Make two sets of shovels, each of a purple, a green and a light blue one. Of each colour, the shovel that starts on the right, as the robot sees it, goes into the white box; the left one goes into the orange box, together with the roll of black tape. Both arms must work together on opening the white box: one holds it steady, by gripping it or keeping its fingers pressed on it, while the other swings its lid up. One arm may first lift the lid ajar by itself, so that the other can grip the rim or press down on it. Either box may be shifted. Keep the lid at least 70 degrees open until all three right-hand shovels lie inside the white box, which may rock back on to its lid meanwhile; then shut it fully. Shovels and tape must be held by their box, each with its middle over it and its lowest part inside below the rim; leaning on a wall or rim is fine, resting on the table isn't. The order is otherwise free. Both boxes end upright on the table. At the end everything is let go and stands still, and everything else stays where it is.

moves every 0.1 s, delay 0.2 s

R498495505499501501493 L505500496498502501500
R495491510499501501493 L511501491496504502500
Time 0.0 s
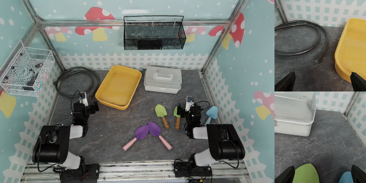C554 R586712381513538592598484492093 L426708382493536593599494509093

R489476525498503504479 L525500479491508504494
R482462538498505505482 L538498468487513507494
R477454548496508507468 L549501456481517510492
R478459548492510508477 L551510448475518513495
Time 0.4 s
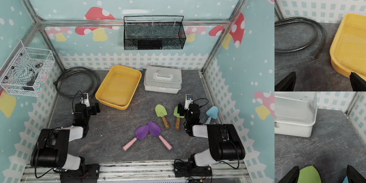C554 R583707387513540591599486492069 L433707378500541591600496502088

R478470548487512509484 L552518443471519515492
R478483549483513509495 L550517442470519516494
R477493547482513509500 L548515441470518517491
R478496543483512509500 L546513440471517517494
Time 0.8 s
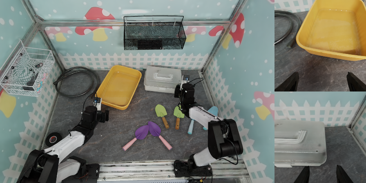C554 R573689408515542589599495486042 L455707363516560578597504477078

R485502529486510507500 L545511439471516517491
R491506517488509505500 L542512440471515517494
R497510503491507502500 L541512440472515517492
R499509498494505500500 L541510440473515516494
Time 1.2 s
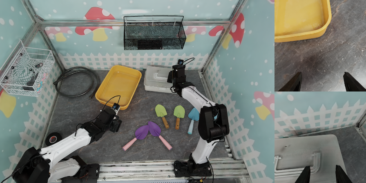C554 R566685422517553583598502478042 L476709346524581554587507451067

R499506497496503500500 L539507443475515514492
R499502499 L536504447476514513495
L524502459481510510500
R499498502 L514501469485506508500
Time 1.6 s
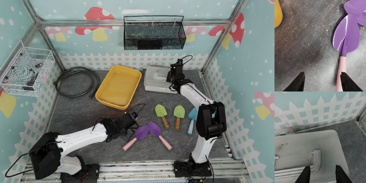C554 R566688421519558579597501476042 L493711330519594529574505433058

R498497503 L502501480490502506500
R499498502 L497500488493500504500
L496499494496500503500
L497498496497500502500
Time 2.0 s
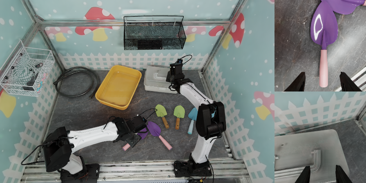C554 R565687422520558579597501475042 L497712323515597518570502428058

L499497497
L499497498
L500498498
hold
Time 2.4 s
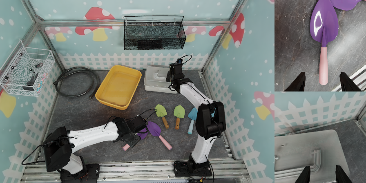C554 R566687422521558579597501474042 L496711323514598516570501428058

hold
hold
hold
hold
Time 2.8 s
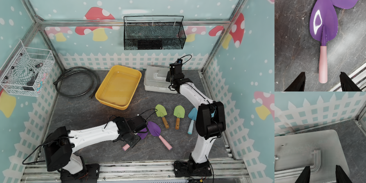C554 R566687422521558579597501474042 L496711322513598515570501428058

hold
R500505504 L501506500
R500511507500499500500 L502512499
R500520514500498500500 L503526499
R500526519501497500500 L503539497500501500500
R500523519502497500500 L502544498
R499516516503497500500 L504540500
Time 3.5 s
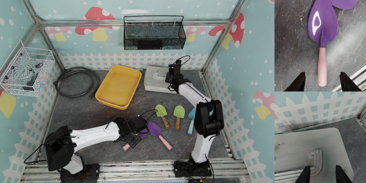C554 R565694424521560577597499475042 L497717322513598514570501428058

R501508513504498501500 L507530503502501497500
R501509509503498501500 L507524504502500496500
R501508506 L505516503502500497500
R501507503 L503510502
